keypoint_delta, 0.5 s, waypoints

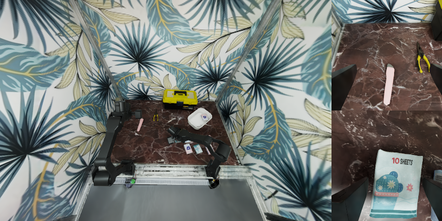R 111 862 351, 2 94 35, 95 -12 28, 65. L -255 605 454, 3 64 76, 100 -2 -3, 86. Camera 891, 1 79 61, 100 -1 0

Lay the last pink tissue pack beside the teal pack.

R499471501497500497506499500 L500500500500499500500499500
